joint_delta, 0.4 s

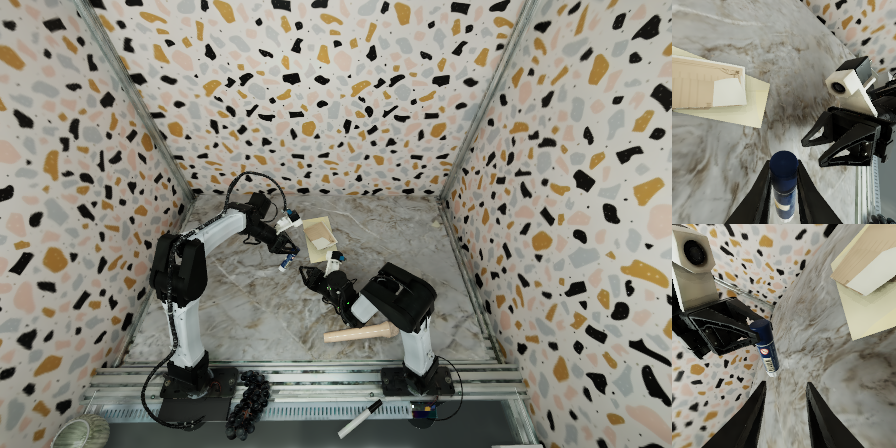R joints 46 112 32 66 2 64, 317 25 86, 69 69 -23, 17 -47 -87, 40. L joints -17 118 93 -53 46 36, 380 66 122, -6 -73 -68, -83 -34 45, 24. Camera -132 -58 884, 63 -2 -77, -1 -100 2

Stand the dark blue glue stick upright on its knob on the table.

R517506518520500441505 L500500500501501500485
